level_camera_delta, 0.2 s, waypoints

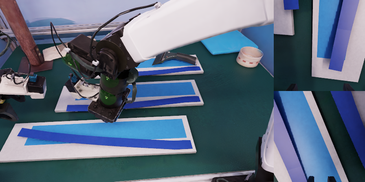R -94 390 289, -26 96 12, 37 -2 93, 19. L -321 340 284, 8 99 13, 9 12 -99, 55. Camera 462, -2 71 70, 100 3 0

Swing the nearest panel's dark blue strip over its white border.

R496517499501494497499 L501506477491511507499
